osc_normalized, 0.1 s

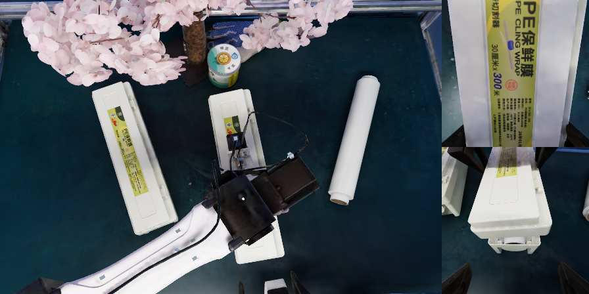R 92 -83 106, 85 12 -51, 14 -99 1, 92. L 258 -53 127, 29 -9 -95, 13 -98 13, 86. Camera 151 3 769, 30 -1 -95, -3 -100 0

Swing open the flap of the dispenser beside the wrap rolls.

[0.000, 0.000, 0.000, 0.000, 0.000, 0.000, -0.91, 0.000, 0.001, -0.014, -0.002, -0.003, 0.004, 0.06]
